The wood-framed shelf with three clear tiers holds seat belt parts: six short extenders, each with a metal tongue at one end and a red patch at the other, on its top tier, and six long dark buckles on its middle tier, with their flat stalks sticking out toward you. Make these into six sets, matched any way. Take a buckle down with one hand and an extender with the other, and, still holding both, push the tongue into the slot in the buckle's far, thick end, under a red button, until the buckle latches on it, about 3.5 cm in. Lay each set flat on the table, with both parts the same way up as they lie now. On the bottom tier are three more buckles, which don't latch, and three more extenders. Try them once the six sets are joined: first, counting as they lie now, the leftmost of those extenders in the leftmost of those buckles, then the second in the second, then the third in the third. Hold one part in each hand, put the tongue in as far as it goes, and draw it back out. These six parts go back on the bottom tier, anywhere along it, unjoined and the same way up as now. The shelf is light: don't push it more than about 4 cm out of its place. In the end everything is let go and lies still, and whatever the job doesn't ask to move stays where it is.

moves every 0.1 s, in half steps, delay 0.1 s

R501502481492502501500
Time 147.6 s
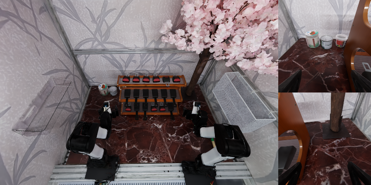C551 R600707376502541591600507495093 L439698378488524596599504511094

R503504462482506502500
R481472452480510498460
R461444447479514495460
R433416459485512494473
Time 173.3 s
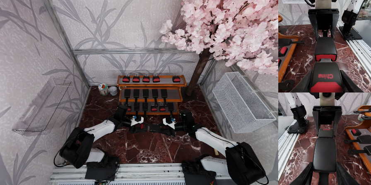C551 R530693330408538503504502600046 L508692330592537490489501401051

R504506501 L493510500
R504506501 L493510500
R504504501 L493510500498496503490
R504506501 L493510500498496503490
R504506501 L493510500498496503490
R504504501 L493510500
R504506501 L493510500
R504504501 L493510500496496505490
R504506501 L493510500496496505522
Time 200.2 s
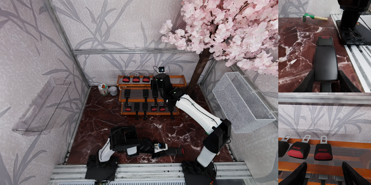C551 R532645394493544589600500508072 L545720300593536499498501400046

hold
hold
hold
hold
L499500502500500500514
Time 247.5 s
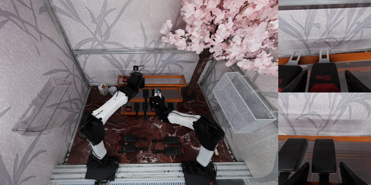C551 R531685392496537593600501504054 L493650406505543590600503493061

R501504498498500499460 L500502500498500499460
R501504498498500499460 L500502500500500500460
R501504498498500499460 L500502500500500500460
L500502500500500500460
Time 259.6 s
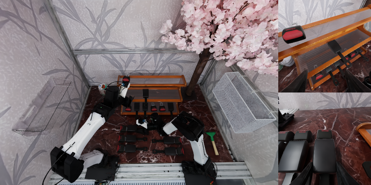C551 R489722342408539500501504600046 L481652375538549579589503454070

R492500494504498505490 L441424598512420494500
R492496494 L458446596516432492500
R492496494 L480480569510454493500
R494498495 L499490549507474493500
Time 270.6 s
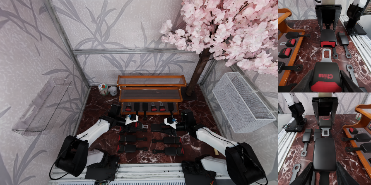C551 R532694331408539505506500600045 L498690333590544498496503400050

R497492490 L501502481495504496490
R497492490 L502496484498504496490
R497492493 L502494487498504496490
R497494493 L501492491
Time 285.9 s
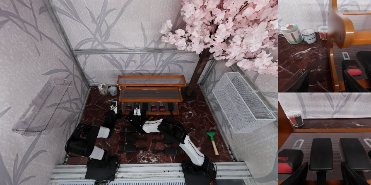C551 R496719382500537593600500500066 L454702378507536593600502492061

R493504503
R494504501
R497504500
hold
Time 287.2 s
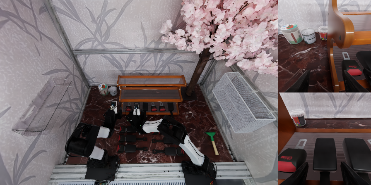C551 R494719382497537593600501503066 L454702378507536593600502492061

R503502500500502500460
R503502500500502500460
R503502500500502500460
R503502500500502500460
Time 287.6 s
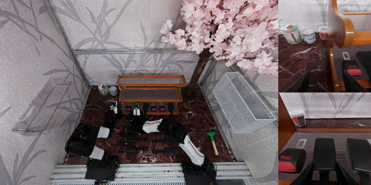C551 R494719382498537593600501502045 L454702378507536593600502492061

R503502500500500500460
R506486495498502496490
R511472488496502492490
R508444461496500495490 L506498499504496501500
R506414437500500497490 L511498498508490499500
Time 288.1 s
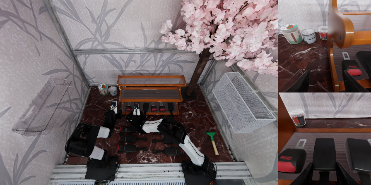C551 R495719382498538593600501502045 L454702378506536593600502492061

R502388415505474506490 L541506488510488497500
R494366406513450517490 L565522478508486496500
R511368407515422521490 L576536471504490498500
R517372416518404523490 L566540471501492498500
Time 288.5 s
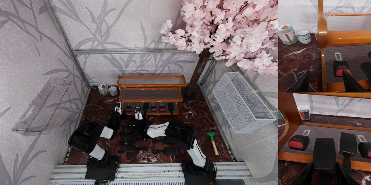C551 R498713367486543589599497516045 L464704376507533594600502492061

R533392413518396520490 L544532477499496502500
R540406410515394516490 L536526481499500502500
R542420397511392515490 L519514491
R544430384508388513490 L509510494
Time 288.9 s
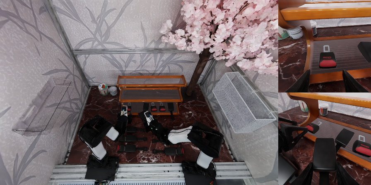C551 R512708354450546573583501556045 L473709372508536593599503490061

R547434376505386516490 L500506497
R553442368504386515490 L498504499
R558444365504388518490 L500506497
R563446358503390520490 L500506497
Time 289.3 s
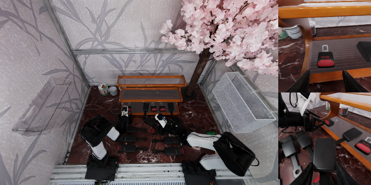C551 R525702343422545544552507585045 L473709372508535593599503490061

R561448371505402521490 L500506497
R557448383505414521490 L500504497
R539446432515440516490
R527448473523460512490
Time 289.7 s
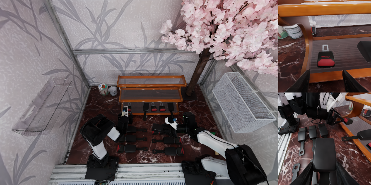C551 R537698332410542512518510598045 L473710372507535594600503491061

R511466478520474510490
R501474478514480508490
R496474475510484510490
R495470484509488511490
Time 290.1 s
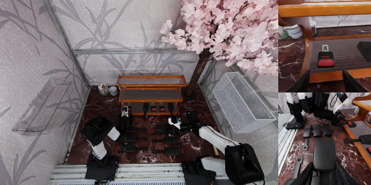C551 R540696331410542506509505599045 L473710372507534594600503491061

R494468488511490513490
R494468491511492513490
R494470491509492511490
R496476495507494507490
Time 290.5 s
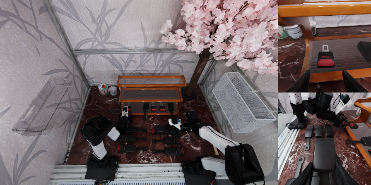C551 R540695330408540504506504600045 L473710372507534594600503491061

R497484498504496505490
R498494499
hold
hold
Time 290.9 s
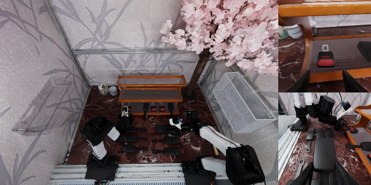C551 R539692330407537502503501600045 L473710372507535594600503491061

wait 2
L506504519500502497500
L513506539502502494500
L515512561504504495500
L514508572507504493500
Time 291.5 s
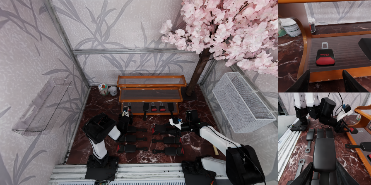C551 R539692329407537502503501600045 L474713374507537593599504491061

L507506562506500495500
L503506547504500498500
L503494530
L502490521
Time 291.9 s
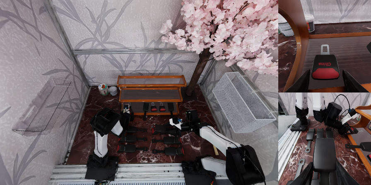C551 R539692329407537502503501600045 L474718381507538592600502492061

L501488516
L502488514
L502488514
L502488514
L502488511
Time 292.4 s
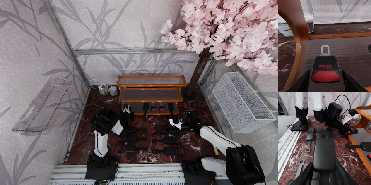C551 R539692329407537502503501600045 L474717382507537593600502492061

L501492508
L499496504
hold
hold
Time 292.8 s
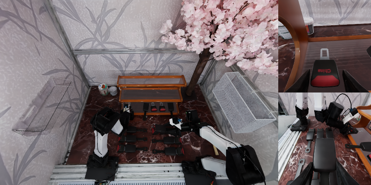C551 R539692329407537502503501600045 L475716383508536593600502491061

hold
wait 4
L497500500500498500460
L498500499500498500460
L501500498500500500460
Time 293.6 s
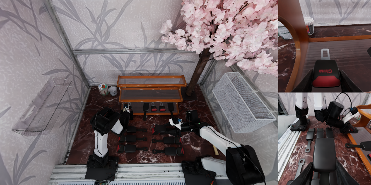C551 R539692329407537503503502600045 L474716383508536593600502491049

L503500500500500500460
L503500500500500500460
R482496512504504501490 L497496488495498504490
R464492523507508500490 L491492479487498508490
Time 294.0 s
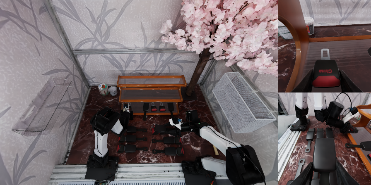C551 R539692330407537503504502600045 L474716383507536593600502491049

R455492514504504501490 L489470450486498509490
R458490504503500502490 L489450423487500508490
R474490506 L519440405490528503490
R486494505 L543444403492550501490
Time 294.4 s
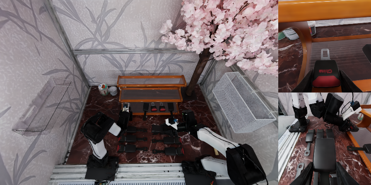C551 R533693329407538502503503600045 L474709377508539592599504490049

R495494511 L556466402491578499490
R497494508 L568482396492598497490
R495494506 L562496390491606499490
R496494505 L555496387492606497490
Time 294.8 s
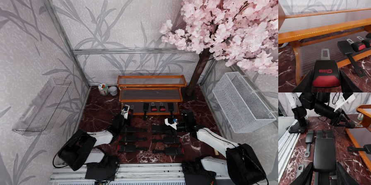C551 R532693330407537503504503600045 L479699364537538585592502460049

R496496505 L553488383495606494490
R498496503 L551486379496606492490
L545488377496606492490
L540484376495604489490
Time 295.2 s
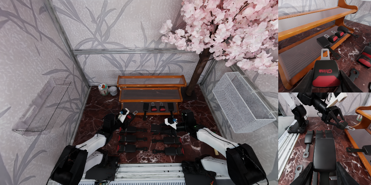C551 R532692330407537504505502600045 L482697352569538562567499426049

L537468381498602486490
L533458383500600483490
L530458391501592486490
L528462397498584486490
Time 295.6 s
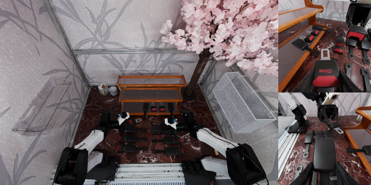C551 R532692330407537504504501600045 L486694341589538527530498405049

L538468424501564488490
L551472450504548491490
L552478459501532491490
L546480467497520490490
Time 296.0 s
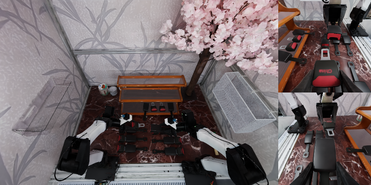C551 R532692330407537504504501600045 L491692334592538502501501400049

L528480478497510490490
L516484485494504491490
L506488485493502493490
L503492482493504493490
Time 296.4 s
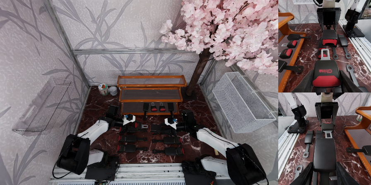C551 R532692330407537504504501600045 L496690333593537498497503400049

L502492480495504494490
L502492480494506495490
L504490481495506494490
L503490485495506494490
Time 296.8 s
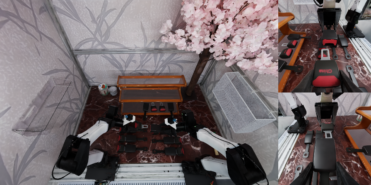C551 R532692330407537504504501600045 L496690332593536498497503400049

L502492487495504496490
L501496488495502496490
L500498493
L501500496
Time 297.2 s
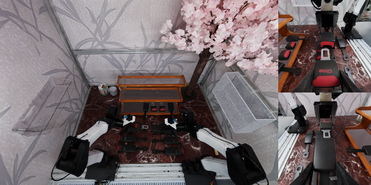C551 R532692330407537504504501600045 L496689331594534496495501400049

hold
hold
hold
L506506502502500504490
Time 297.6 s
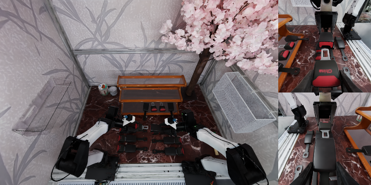C551 R532692330407537504504501600045 L496689330594534495495500400049

L512512504503500510490
L516510505503498510490
L516506512504496508490
L513504517505494506490
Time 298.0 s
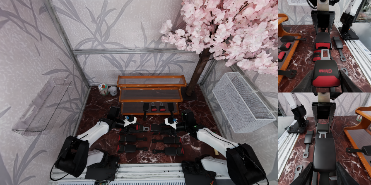C551 R532692330407537504504501600045 L498689328593535492492499400049

L512504518505494506490
L512506518506492509490
L510510517506492509490
L510510517506492509490
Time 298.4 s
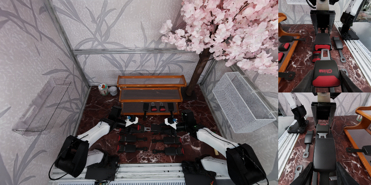C551 R532692330407537504504502600045 L500690328593536492492498400049

L510508517507492507490
L513500517506494505490
L517494517507496500490
R497498500 L521492515510500493490
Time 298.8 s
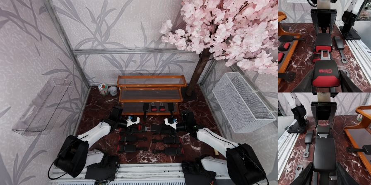C551 R532693330407537504505502600045 L502690329592538493493499400049

R494498501 L527488514511504485490
R490498503 L522500511508504486490
R489500502 L514510508503504490490
R486500502 L513502507504502491490
